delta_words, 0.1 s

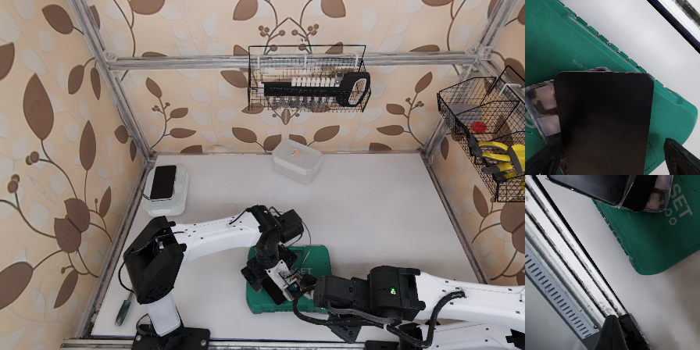R 140 744 208, -21 97 15, 56 0 83, 0. L -3 813 332, 9 99 -14, -81 -1 -59, 90. Camera 893, -3 75 66, 100 4 0

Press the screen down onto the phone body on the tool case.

R tipaway 0 L right 10 up 13 away 3 tipaway 1 tipright 3 open 1
